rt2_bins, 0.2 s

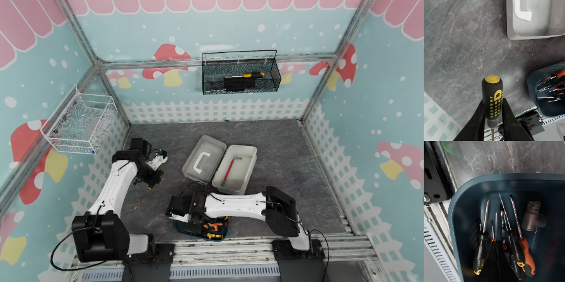R 103 121 63, 4 17 -99, 98 -21 0, 2. L 267 290 145, 17 -11 -98, -52 -85 1, 26. Camera -109 42 890, 62 -1 -79, -3 -100 -1

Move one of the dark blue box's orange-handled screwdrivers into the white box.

0 128 129 142 130 127 128 255 128 128 128 128 128 128 255
